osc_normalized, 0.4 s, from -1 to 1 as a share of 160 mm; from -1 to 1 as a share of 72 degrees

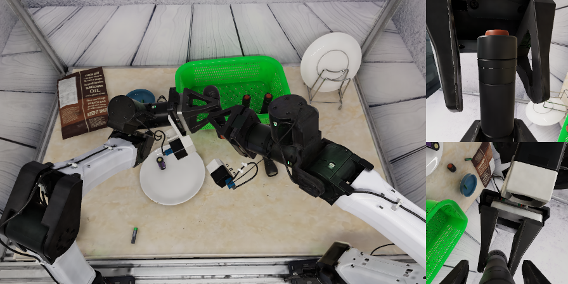R 291 -40 316, 63 69 -35, 2 44 90, 52. L 333 -32 313, -8 -98 17, -6 -17 -98, 27. Camera -24 -5 800, 49 -3 -87, -8 -100 -1

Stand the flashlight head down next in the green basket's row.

[0.006, 0.003, -0.006, -0.003, 0.003, -0.005, 0.05, -0.001, 0.001, 0.003, 0.000, 0.000, 0.000, 1.00]
